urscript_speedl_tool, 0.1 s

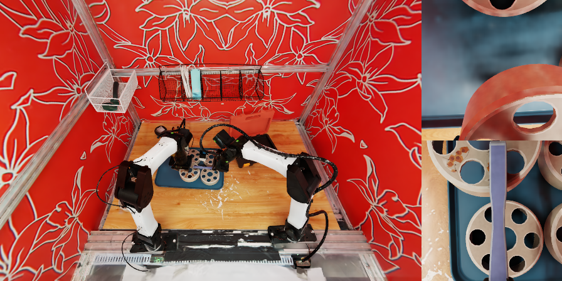R 2 740 434, -47 88 6, 11 -1 99, 12. L -157 766 440, 0 100 1, 99 0 -13, 41. Camera 865, -2 77 64, 100 2 0

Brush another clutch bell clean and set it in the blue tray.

speedl(in_tool([0.000, 0.000, 0.000, 0.00, 0.00, 0.00]), a=5) # right
rq_move(255) # right
speedl(in_tool([0.000, 0.000, 0.000, 0.00, 0.00, 0.00]), a=5) # left
rq_move(198) # left
